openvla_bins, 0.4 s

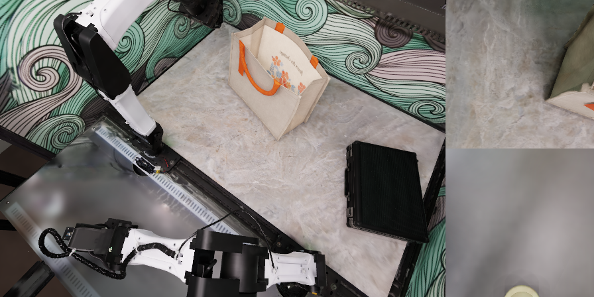R -342 269 627, -55 28 79, 13 -90 41, 14. L -41 -395 638, 32 -9 94, 83 51 -23, 64. Camera 712, 0 -41 -91

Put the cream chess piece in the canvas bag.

138 113 104 128 127 130 0 128 128 128 128 128 128 173
